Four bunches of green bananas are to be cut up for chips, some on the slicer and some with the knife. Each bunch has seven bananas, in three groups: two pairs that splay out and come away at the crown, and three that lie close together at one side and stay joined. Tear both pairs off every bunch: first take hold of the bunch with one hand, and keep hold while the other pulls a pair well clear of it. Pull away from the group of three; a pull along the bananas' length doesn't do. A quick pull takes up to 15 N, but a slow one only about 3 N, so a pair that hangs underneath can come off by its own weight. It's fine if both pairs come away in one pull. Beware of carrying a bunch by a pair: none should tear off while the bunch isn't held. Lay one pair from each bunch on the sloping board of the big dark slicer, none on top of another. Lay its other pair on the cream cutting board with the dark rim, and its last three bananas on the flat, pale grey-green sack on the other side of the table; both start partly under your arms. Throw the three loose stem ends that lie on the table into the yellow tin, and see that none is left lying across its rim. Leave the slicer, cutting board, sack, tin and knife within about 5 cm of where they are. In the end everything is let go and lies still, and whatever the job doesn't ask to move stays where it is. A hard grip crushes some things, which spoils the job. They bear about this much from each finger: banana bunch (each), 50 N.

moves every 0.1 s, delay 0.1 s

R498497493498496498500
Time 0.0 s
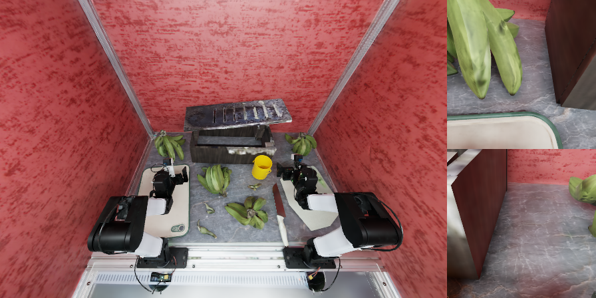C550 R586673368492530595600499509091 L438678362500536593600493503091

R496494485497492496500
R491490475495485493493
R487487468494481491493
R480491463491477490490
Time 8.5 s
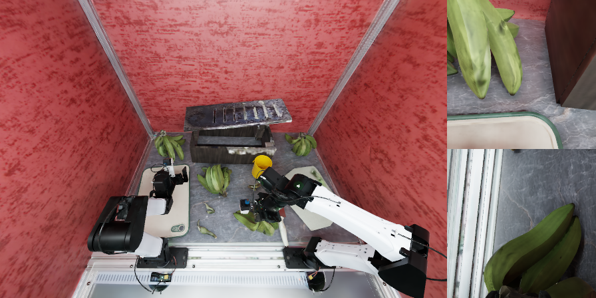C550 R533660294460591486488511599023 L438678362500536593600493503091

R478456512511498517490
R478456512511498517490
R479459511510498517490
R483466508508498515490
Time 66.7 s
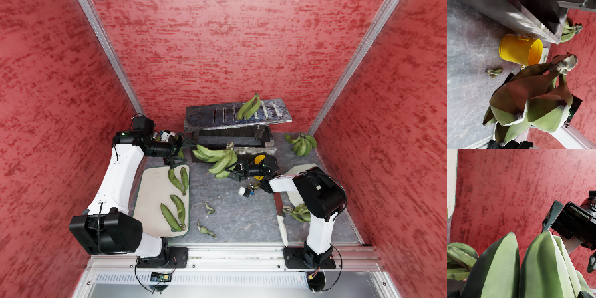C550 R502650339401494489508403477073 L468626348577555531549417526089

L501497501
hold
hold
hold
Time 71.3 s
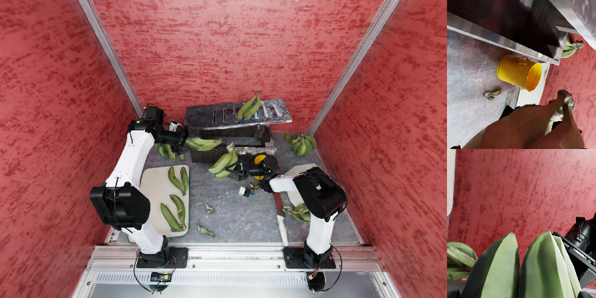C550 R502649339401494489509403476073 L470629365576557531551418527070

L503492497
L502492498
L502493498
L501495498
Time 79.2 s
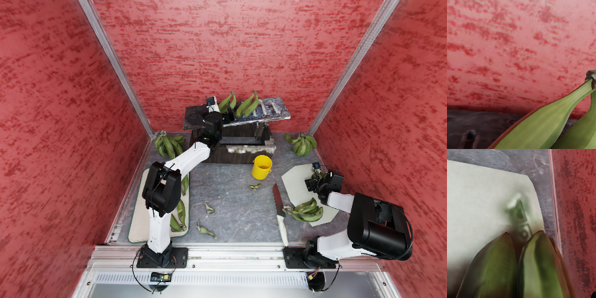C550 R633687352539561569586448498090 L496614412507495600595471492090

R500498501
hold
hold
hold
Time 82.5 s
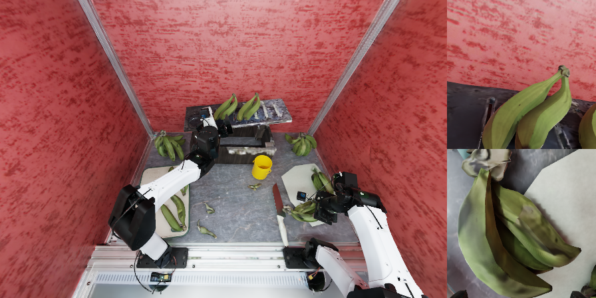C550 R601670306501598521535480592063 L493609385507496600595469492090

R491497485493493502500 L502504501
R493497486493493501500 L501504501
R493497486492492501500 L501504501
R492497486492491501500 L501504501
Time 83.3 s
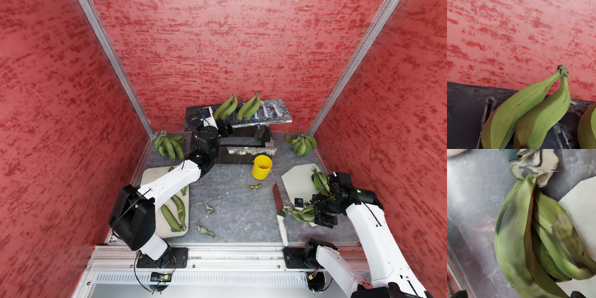C550 R599671301499599511522489597063 L493609385507496600595469492090

R497496493497499502500 L500503501
R496496493497499502500 L500502501
R496496493 L500502501
R496496494
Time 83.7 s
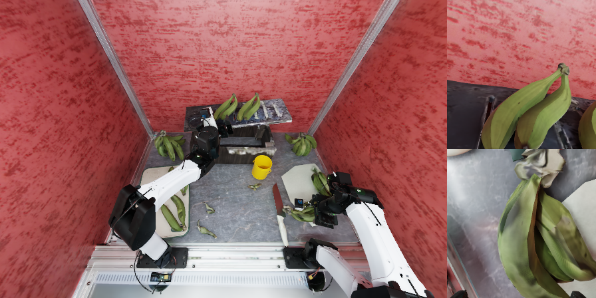C550 R598670300499600510521491597063 L493610385507497600595470492090

R497498496
R497499498
R498500499
hold
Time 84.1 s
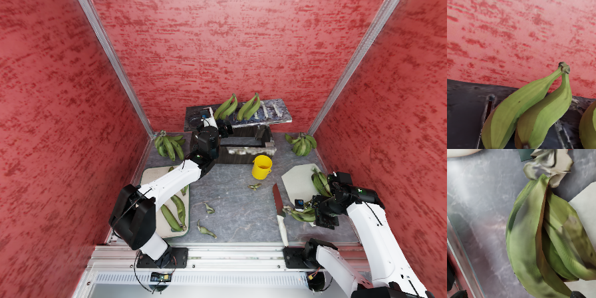C550 R598670299498600508520493598063 L493610385507497600595470492090

hold
hold
hold
hold
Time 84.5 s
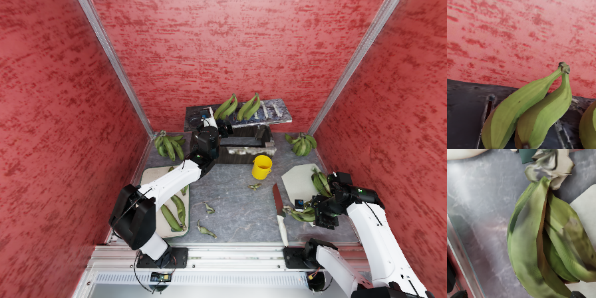C550 R598670299497600507520493598063 L493610385507497600595470492090

hold
R502511505502501498500
R504522510503501496500
R505535510501502495500
R506542509500502494500
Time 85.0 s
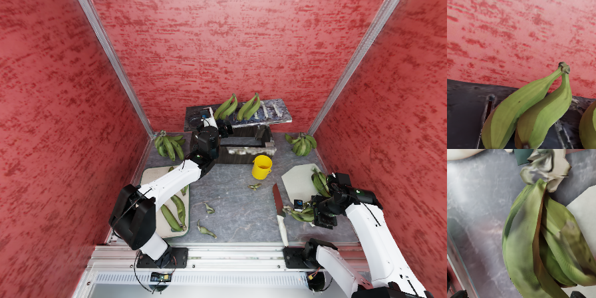C550 R597673300497600509519492598063 L493610385507497600595470492090

R507540508500503493500
R507537508500503493500
R506529506500503494500
R506525503499503495500
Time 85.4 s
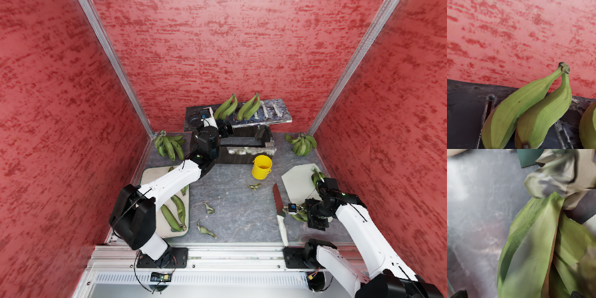C550 R597684301500600507518493598063 L493610385507497600595470492090

R506517501499503496493
R505511500499503496493
R505507500499503497486
R504507498499502497486
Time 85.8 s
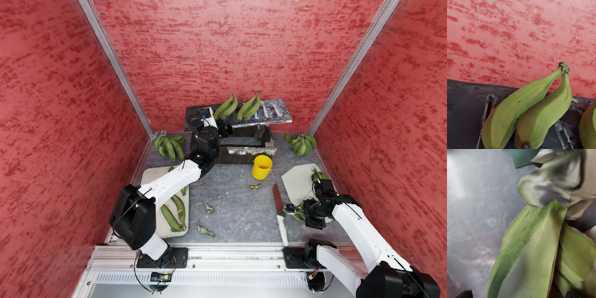C550 R598688302502600507519492598055 L493610385507497600595470492090

R504507497498502497486
R504507496498502497486
R504505497498502498486
R503504498499502498486
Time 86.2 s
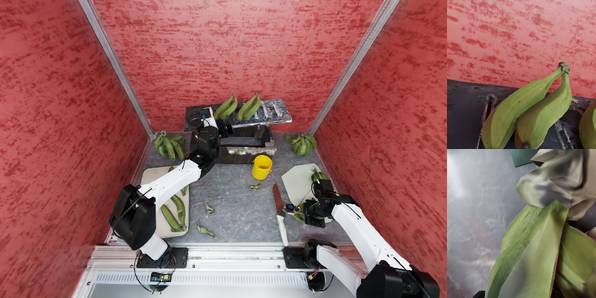C550 R598688301503600507520493598037 L493610385507497600595470492090

R502504498499501499486
R502504498499501499493
R502504497499501499493
R502497496498501499493
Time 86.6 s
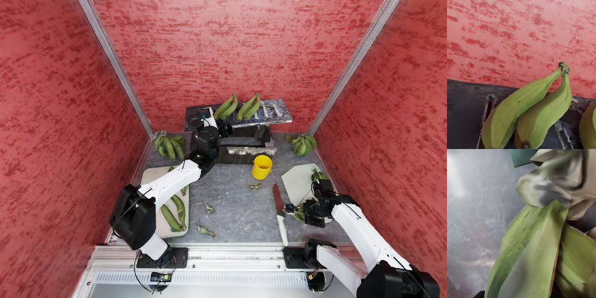C550 R598688302503600507520493598036 L493610385507497600595470492090

R502490496
R502481496
R502473497
R502474498
R501478501
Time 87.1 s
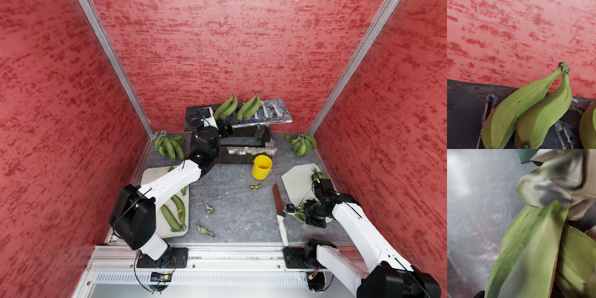C550 R598686300504600504520496598037 L493610385507497600595470492090

R501483505503500499490
R501485506504500499490
R501485508505500499490
R501485509506499500490
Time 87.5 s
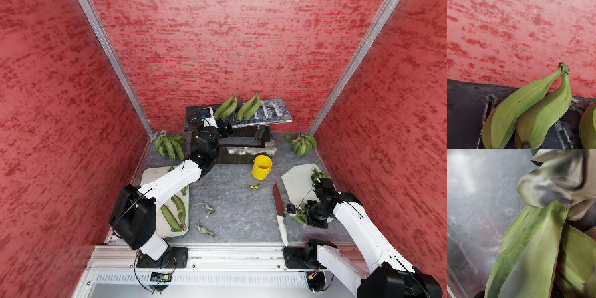C550 R598685298504600501521498598037 L493610385507497600595470492090

R501487509505499500490
R500492506504499500490
R500497502
hold
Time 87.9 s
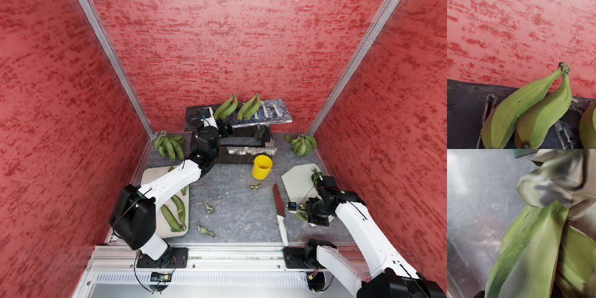C550 R598682301505600506521493598037 L493610385507497600595470492090

hold
hold
hold
R509500503498501503490
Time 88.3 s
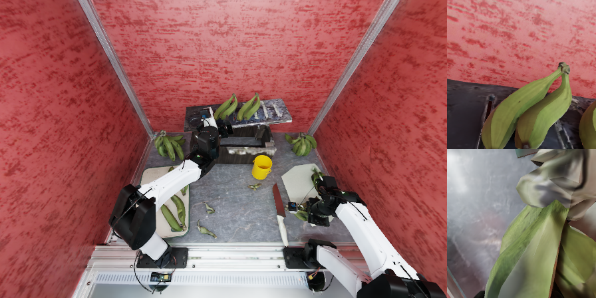C550 R598682301505600506520493598036 L493610385507497600595470492090

R517499506496503506490
R527498510493504510490
R528497513493501513490
R518498511495498512490
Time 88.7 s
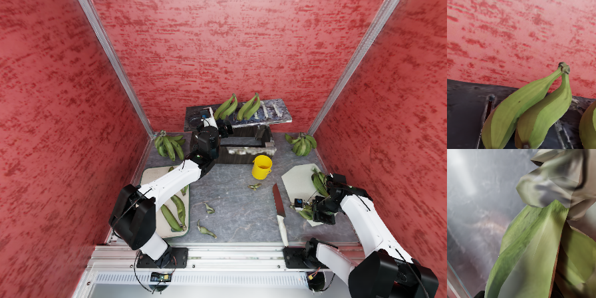C550 R606681302500600500528500596036 L493610385507497600595470492090

R513499508496497512490
R508500504495497512490
R506500503495499513490
R503505501495499510490
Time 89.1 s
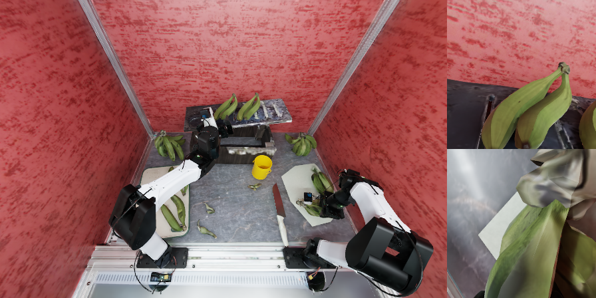C550 R614681306493600496529506595036 L493610385507497600595470492090

R497508498497499509490
R493510497497499508490
R493511498498500507490
R493512498498500506490
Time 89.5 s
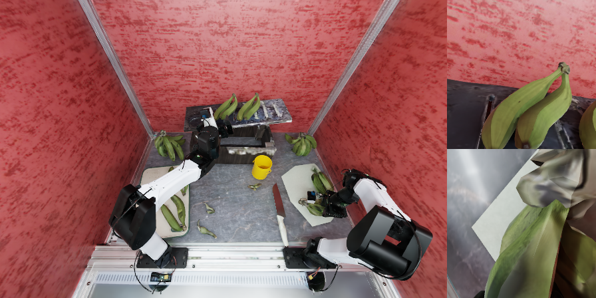C550 R617682307489599493528510595036 L493610385507497600595470492090

R492514498498500506490
R491515496498500506490
R490513494497500506490
R489511493497501506490
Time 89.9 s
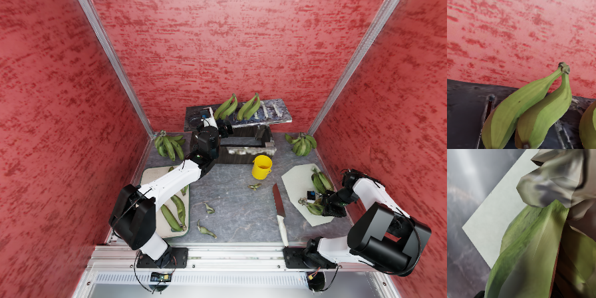C550 R617684308489599494528509596036 L493610385507497600595470492090

R490508494497501506490
R489508493497501506522
R489508493497501506522
R489508492497501507515
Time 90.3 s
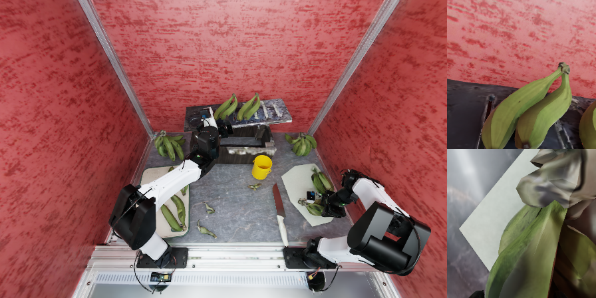C550 R617684308489599494528508596049 L493610385507497600595470492090

R489508492497501506500
R491506492496500505500
R494504495497500503500
R497501497
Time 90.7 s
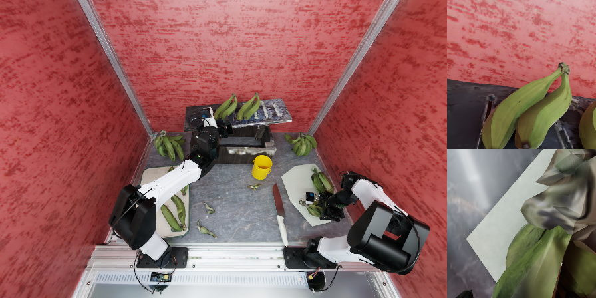C550 R616686307485599493528511595057 L493610385507497600595470492090

R498500497
R498500497
R499500498
hold
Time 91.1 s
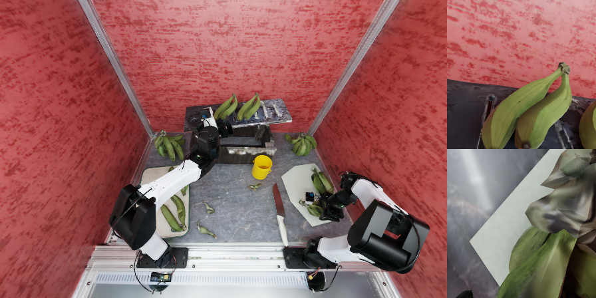C550 R615686306484598492528512595057 L493610385507497600595470492090

hold
hold
hold
R502487501
R504474502
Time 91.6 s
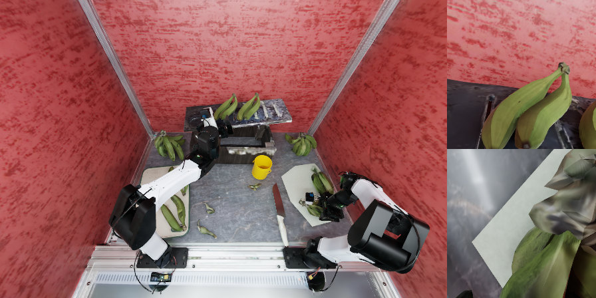C550 R615686306483598492528513595057 L493610385507497600595470492090

R507455506
R510442509503501499500
R507448518505506502500
R502460524506510505500
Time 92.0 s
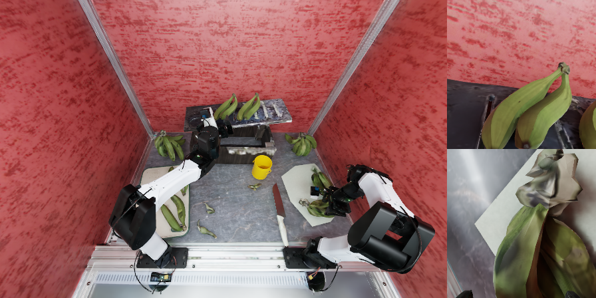C550 R617674310484599494529511595057 L493610385507497600595470492090

R498475525505511507500
R497483532506514508500
R498484539508515508500
R499483543510516507500
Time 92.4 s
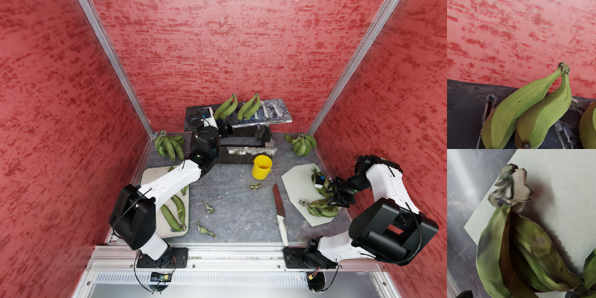C550 R618666317478598500537508593057 L493610385507497600595470492090

R499483547511516506500
R499484550511516506500
R501484553512516506500
R503484556513517506500
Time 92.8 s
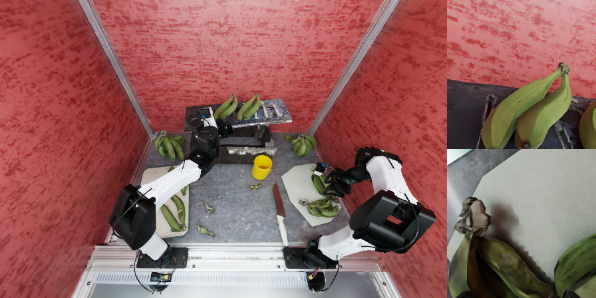C550 R617663327473596508547506588057 L493610385507497600595470492090

R504483557513517506500
R504482558513517506500
R504481559514517506505
R504481559514516506505
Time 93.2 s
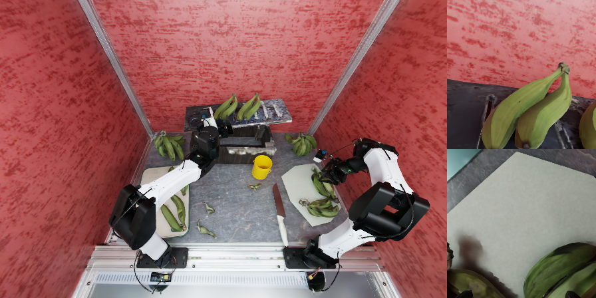C550 R618660343469593521560502580058 L493610385507497600595470492090

R504481559514516507500
R505480560514516507500
R505480560514516507500
R505479560515516507500
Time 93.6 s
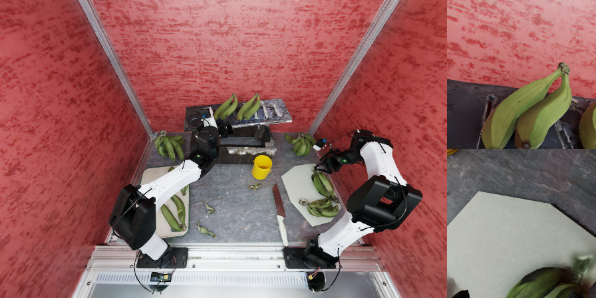C550 R618658358467589533571500570061 L493610385507497600595470492090

R505478561515516507500
R506477562515516507500
R506476562516516507500
R506477559515515507500
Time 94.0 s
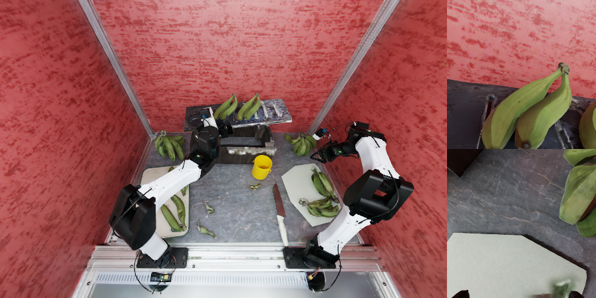C550 R618656370467584542579501561061 L493610385507497600595470492090

R505478554515514506500
R506478549514512505500
R505479543513510504500
R505480534512507502500
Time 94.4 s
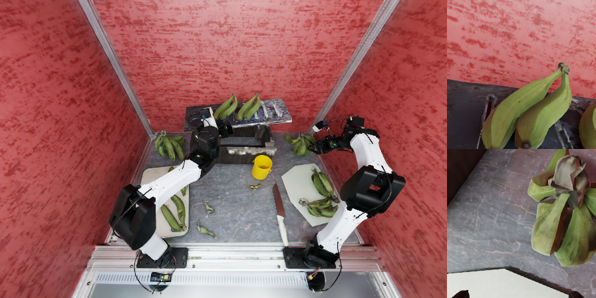C550 R618654384468579553587503549061 L493610385507497600595470492090

R505481530512506502500
R504482528511506502500
R504483528511505501500
R503484528510505501500
